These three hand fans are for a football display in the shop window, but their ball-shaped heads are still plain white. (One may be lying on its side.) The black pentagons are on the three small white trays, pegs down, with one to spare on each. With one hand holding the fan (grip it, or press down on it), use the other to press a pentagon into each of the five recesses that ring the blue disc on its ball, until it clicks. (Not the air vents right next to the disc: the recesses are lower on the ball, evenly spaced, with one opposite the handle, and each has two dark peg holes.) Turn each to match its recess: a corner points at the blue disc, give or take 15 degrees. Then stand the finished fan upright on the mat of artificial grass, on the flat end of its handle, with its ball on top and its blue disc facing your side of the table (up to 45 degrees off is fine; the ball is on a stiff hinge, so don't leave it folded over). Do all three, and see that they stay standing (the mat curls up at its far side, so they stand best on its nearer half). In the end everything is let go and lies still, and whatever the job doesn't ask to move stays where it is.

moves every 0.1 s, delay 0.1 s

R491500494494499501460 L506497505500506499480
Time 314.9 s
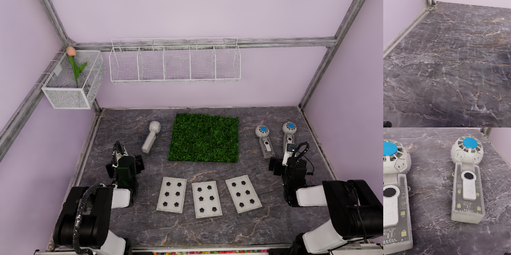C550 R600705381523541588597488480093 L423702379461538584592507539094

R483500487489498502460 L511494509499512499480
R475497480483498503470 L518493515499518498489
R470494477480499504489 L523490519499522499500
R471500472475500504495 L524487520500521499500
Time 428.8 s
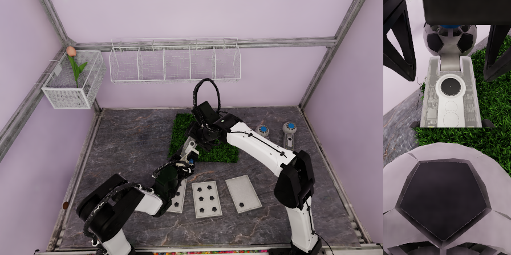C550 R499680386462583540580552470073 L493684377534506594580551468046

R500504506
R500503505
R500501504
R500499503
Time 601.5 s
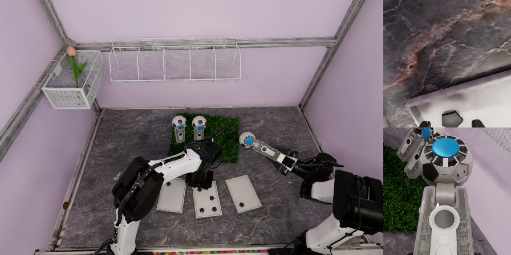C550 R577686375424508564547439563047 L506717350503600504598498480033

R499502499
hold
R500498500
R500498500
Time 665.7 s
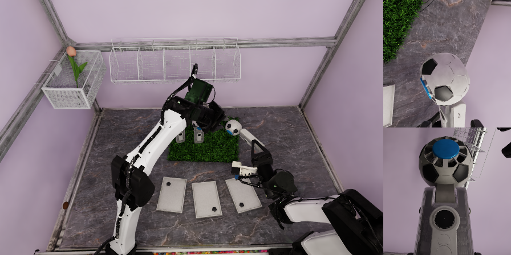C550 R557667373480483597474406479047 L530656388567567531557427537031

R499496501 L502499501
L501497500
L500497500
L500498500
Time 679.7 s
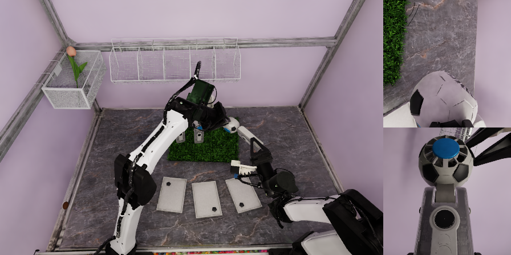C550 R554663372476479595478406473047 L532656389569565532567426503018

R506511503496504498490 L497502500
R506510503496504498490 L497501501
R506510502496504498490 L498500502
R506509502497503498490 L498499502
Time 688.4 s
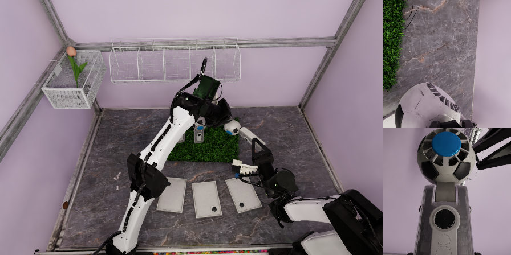C550 R557665374480482596475406477046 L536656393568566531569427505018

L500498500
L500498500
L499498500
L499498500
L499498500
hold
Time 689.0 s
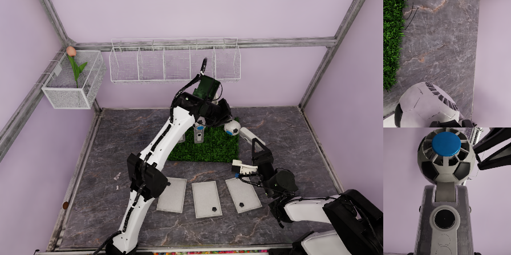C550 R557666374480483596475406478046 L536656393568566531569427505018

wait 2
L495495500501499499500
L491492500500498499500
L488486496501497498500
R500498499 L486477493501497497500
R500498499 L485475490501496496500
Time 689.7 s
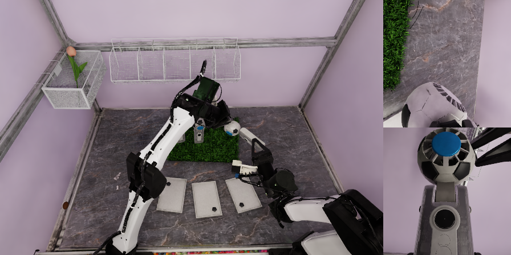C550 R557666374480484597474406479046 L534659392566569530570429508018

R500498499 L486474491503495495500
R500498499 L487482488502495496500
R501498500 L491487488502496496500
R501498500 L495487493502497496500
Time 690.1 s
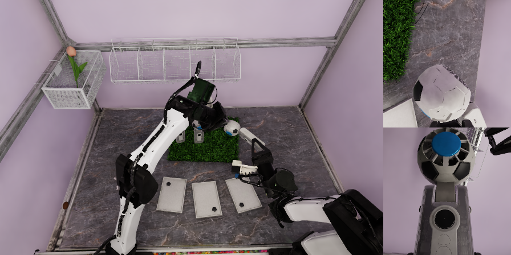C550 R557666374480484597474406479046 L530657388566568532569428511018

R501498500 L498490495502497496500
R501498500 L499491496503497496500
R501498500 L498494494502497497500
L498490496503497496500
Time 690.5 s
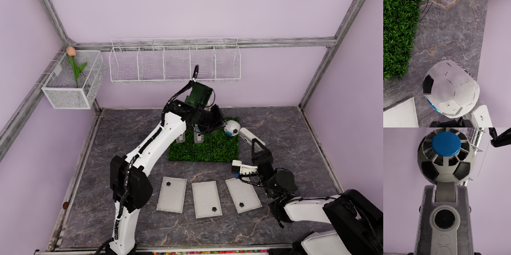C550 R557666374480483597475406478046 L529659387566568533568428512018

L501488496503498496500
L502489496503498496500
L503491495503498496500
L503491495502499497500
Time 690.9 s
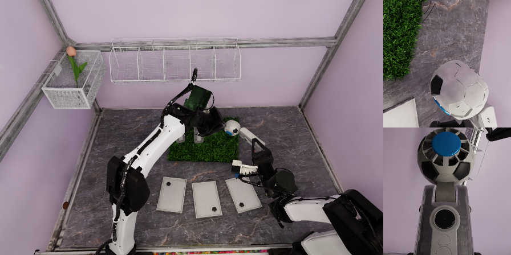C550 R557666374480483596475406478046 L529660387566567535567427513018

L503488496502499497500
L502484498503499497500
L502485497502499497500
L501486497502500497500
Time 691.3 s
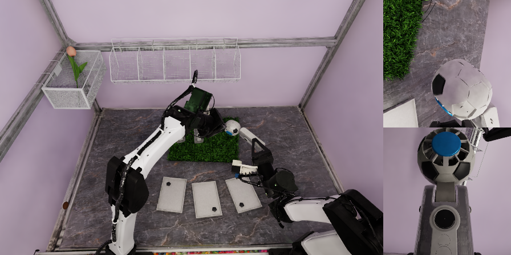C550 R557666374480483596475406478046 L529661386566566535567427514018

L501486496502500497500
L501487497
L501491497
L501497499
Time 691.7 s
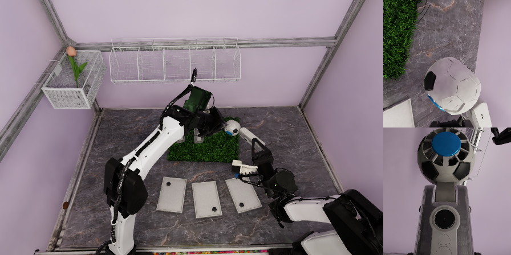C550 R557666374480483596475406478046 L529658386567564537565425512018

L500503500
L500505500
L500505500
L500503500
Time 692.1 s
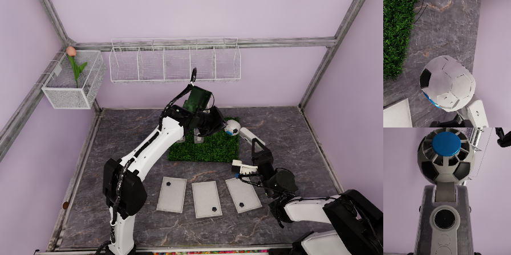C550 R557666374480483596475406478046 L529657386568564537565425512018

L500502501
L500502501
hold
L500502501
L500502501
hold
L501503501
L503505502
L504507503
L506508504
L508510505
L509512506
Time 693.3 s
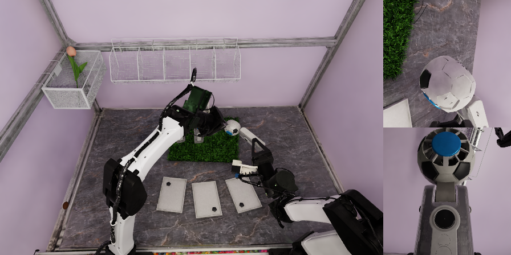C550 R557666374480483596475406478046 L530657386568563537564424512018

L508511505
L506508504
L505504504
L504503504
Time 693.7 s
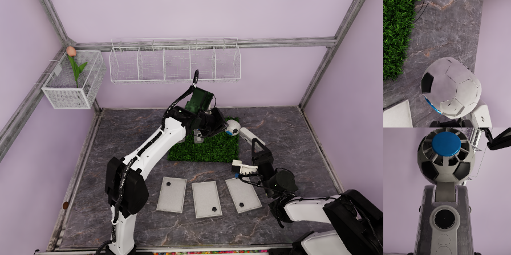C550 R557666374480483596475406478046 L531659386568564536565425512018

L504503503
L504503503
L504503503
L503501502
L501498502
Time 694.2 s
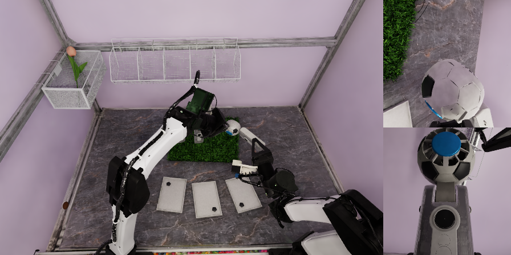C550 R557666374480483596475406478046 L532661387567565536565425513018

L500496501
L500497501
hold
hold
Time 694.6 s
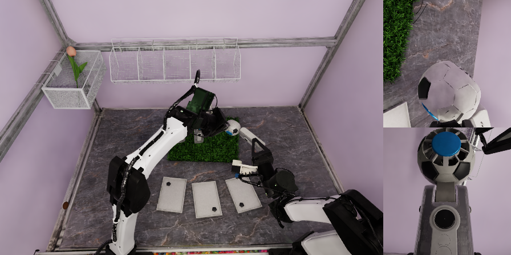C550 R557666374480483596475406478046 L532660387568564537565425512018

hold
L500502500
L501503501
L502504502
L503505502
L504506502
L504505502
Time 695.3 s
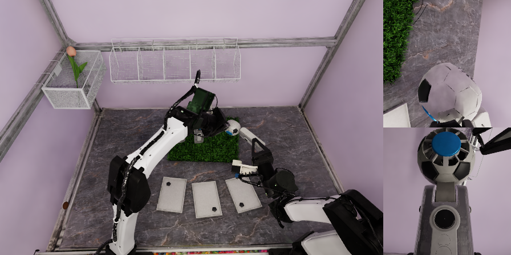C550 R557666374480483596475406478046 L533661388568564537565425512018

L506505503
L506506504
L507507504
L508509504
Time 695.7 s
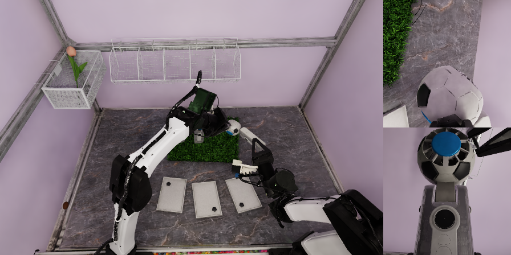C550 R557666374481483597475406478046 L534661389568563537564424512018

R498500499 L507509503
R498499499 L505508502
R497498499 L503507501
R497498499 L503506501
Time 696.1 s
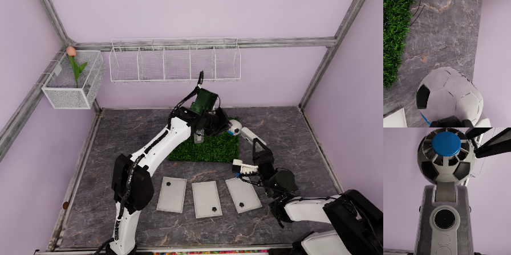C550 R558666374482484597474406479046 L535662389568563537564424512018

R497498499 L502505501
R498498499 L498502500
R498498499 L494500500
R498498499 L495500500
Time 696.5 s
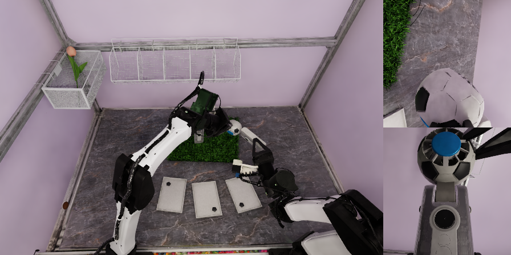C550 R558666374481484597474406479046 L535663389568564537564424512018

R498499499 L495500499
R498498499 L495501499
R498498499 L495500499
R498499499 L495500499
R498499499 L495500499
R498499499 L496500499
R498499499 L497500498
R498498499 L496501498
R498499499 L497501498
R498499499 L497501498
R499499499 L497501499
L498501499
L498500499
hold
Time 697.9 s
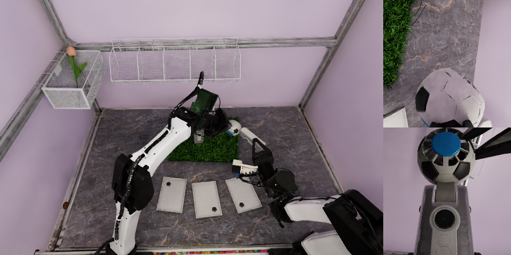C550 R557666374481484597474406479046 L535663389568564537565425512018

hold
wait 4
L499499499
L499498499
L498497499
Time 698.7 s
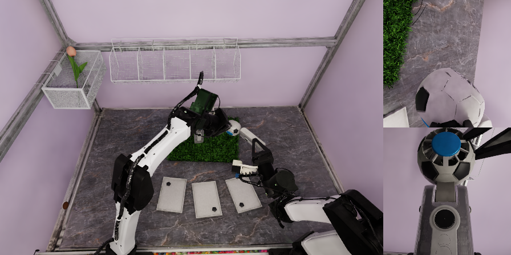C550 R557666374480483597474406478046 L535663389568564536565425512018

L498497499
L499498500
hold
hold
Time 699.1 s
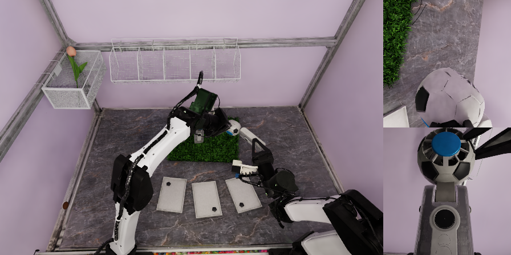C550 R557666374480483596474406478046 L534662389568564536565425512018

hold
L498498500499499501527
L498498499499499501527
L494493497500499500517
R502503502 L492487495
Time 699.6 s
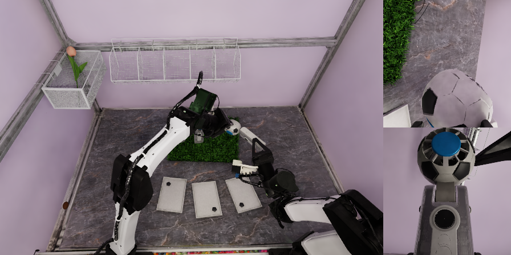C550 R557665373480482596476406477046 L534663388567565536565425513044

R501503502 L487482493
R502504502 L483480491
R504506503498503498490 L488483493
R504509504497503497490 L494486494
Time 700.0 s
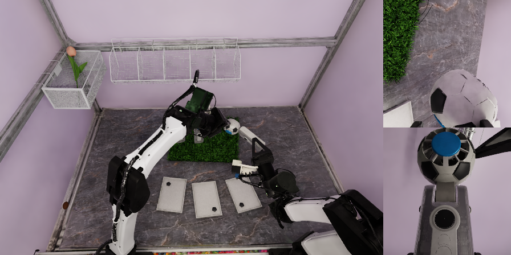C550 R556664373478479595477406474046 L530660387566566536566426514044

R504509504497503497490 L500489496
R504509503497503497490 L502491497
R502508503497502497490 L502491497
R501508503497502498490 L502490498
